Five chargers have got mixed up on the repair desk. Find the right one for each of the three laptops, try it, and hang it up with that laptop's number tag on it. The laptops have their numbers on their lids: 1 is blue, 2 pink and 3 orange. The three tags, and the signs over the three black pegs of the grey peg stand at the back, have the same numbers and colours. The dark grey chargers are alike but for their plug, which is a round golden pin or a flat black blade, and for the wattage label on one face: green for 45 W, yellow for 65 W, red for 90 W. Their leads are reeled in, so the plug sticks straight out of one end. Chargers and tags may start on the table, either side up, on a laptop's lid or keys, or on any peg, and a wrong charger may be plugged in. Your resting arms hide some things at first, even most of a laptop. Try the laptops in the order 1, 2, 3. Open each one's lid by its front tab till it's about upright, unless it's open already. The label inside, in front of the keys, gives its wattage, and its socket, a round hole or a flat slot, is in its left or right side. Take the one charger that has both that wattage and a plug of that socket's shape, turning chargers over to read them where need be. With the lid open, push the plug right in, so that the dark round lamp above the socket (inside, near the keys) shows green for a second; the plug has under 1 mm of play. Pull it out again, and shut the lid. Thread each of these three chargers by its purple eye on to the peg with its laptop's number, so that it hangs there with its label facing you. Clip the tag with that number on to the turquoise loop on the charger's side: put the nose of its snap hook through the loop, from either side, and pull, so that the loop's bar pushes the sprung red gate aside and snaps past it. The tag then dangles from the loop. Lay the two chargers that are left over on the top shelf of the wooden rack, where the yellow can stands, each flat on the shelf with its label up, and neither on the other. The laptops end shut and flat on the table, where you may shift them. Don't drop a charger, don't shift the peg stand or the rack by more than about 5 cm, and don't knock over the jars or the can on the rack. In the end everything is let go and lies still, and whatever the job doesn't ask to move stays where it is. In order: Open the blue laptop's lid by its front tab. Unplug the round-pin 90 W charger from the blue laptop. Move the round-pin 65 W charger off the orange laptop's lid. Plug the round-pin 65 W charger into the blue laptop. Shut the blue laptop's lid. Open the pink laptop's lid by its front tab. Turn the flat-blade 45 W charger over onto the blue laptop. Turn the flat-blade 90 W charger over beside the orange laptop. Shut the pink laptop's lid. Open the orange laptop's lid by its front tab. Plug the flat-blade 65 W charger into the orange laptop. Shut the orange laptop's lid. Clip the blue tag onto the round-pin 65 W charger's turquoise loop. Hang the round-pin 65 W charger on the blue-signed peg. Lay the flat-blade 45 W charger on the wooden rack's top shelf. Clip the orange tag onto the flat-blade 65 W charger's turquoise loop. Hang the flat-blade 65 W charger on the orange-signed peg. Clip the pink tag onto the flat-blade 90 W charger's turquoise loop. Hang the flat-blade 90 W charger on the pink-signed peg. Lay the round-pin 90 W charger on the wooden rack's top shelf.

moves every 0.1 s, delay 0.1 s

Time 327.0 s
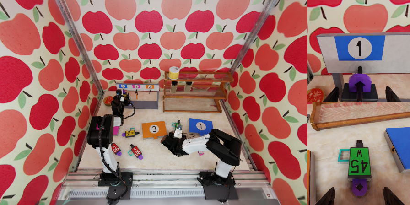C550 R543709355521550584597500476070 L439671417504505600600503496065

L501509498497500500500
L501509498497500500500
L501509498497500500500
L500508498497500500500
L500507498
